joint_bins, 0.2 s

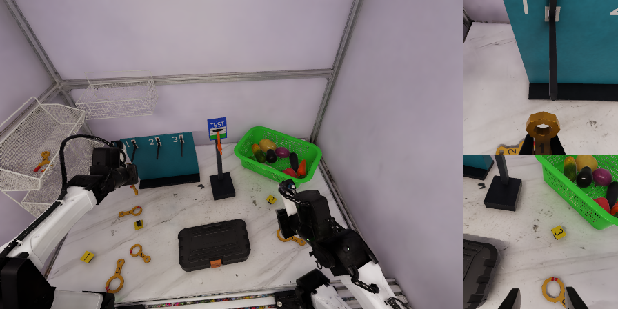R joints 19 32 46 -53 7 0, 201 -245 225, 75 16 -64, 27 -96 8, 37. L joints -8 80 66 -28 -11 -8, 408 274 212, 74 7 -67, 8 -100 -2, 10. Camera -126 -65 822, 69 -5 -72, -8 -100 -1

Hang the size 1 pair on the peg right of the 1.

128 128 128 128 128 128 103 128 130 127 132 127 129 0
